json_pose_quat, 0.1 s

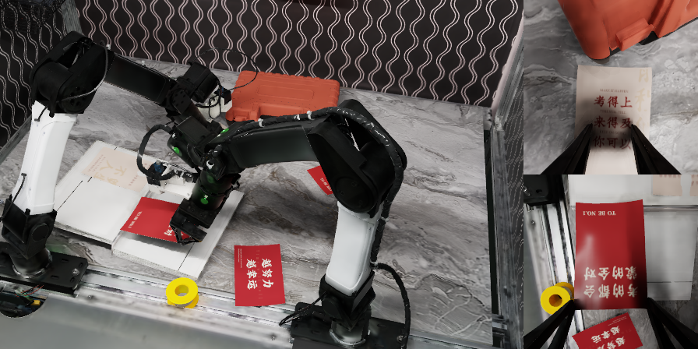R 121 17 94, 5 38 -92, 99 -12 0, 91. L 430 85 16, 41 -18 -89, -42 -91 -1, 51. Camera -569 -286 938, 70 17 -70, 23 -97 0
{"right": {"position": [0.121, 0.017, 0.094], "rotation": [0.130, -0.732, -0.651, -0.149], "gripper": 0.091}, "left": {"position": [0.430, 0.085, 0.016], "rotation": [0.044, 0.949, -0.212, 0.228], "gripper": 0.051}}

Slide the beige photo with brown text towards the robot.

{"right": {"gripper": 0.088}, "left": {"position": [0.429, 0.091, 0.022], "rotation": [0.056, 0.945, -0.217, 0.238], "gripper": 0.052}}
